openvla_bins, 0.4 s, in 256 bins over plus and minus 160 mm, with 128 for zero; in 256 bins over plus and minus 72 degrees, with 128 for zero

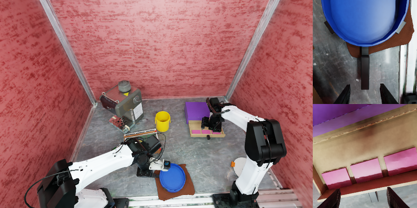R 331 161 855, 2 57 82, 96 22 -18, 62. L -37 338 670, 19 70 69, -8 71 -70, 40. Camera 803, -2 -70 -71

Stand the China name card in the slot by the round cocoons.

133 138 127 128 124 120 167 128 128 128 128 128 128 108
